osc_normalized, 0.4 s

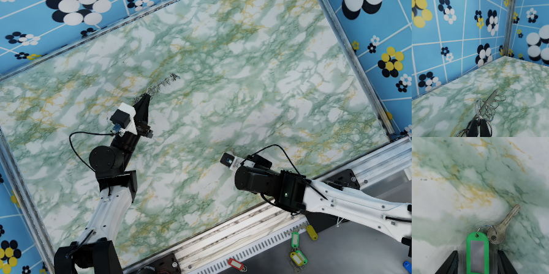R 183 -98 16, 32 24 -91, 61 -79 0, 35. L 462 63 155, 64 -77 -3, -77 -64 1, 2. Camera 281 -23 815, 4 -2 -100, -42 -91 0

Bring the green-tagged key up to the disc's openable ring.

[-0.001, -0.001, -0.001, 0.000, 0.000, 0.000, 0.37, 0.000, 0.000, 0.000, 0.000, 0.000, 0.000, 1.00]
